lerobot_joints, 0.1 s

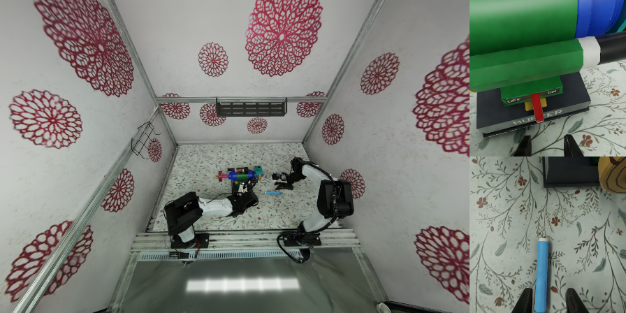R joints -2 96 63 -60 -37 -92, 281 -213 85, 1 58 -81, 100 0 1, 27. L joints -66 95 47 -6 -37 -43, 243 3 72, 75 -19 -64, -21 -98 4, 27. Camera -137 65 878, 65 -1 -76, -2 -100 0
{"right_j1.pos": -1.8, "right_j2.pos": 95.8, "right_j3.pos": 62.6, "right_j4.pos": -59.7, "right_j5.pos": -36.5, "right_j6.pos": -91.9, "right_grip.pos": 29, "left_j1.pos": -65.9, "left_j2.pos": 95.4, "left_j3.pos": 47.4, "left_j4.pos": -6.4, "left_j5.pos": -37.3, "left_j6.pos": -43.4, "left_grip.pos": 29}

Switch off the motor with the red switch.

{"right_j1.pos": -1.8, "right_j2.pos": 95.8, "right_j3.pos": 62.6, "right_j4.pos": -59.7, "right_j5.pos": -36.5, "right_j6.pos": -91.9, "right_grip.pos": 30, "left_j1.pos": -65.8, "left_j2.pos": 96.3, "left_j3.pos": 48.6, "left_j4.pos": -8.9, "left_j5.pos": -40.6, "left_j6.pos": -44.1, "left_grip.pos": 30}
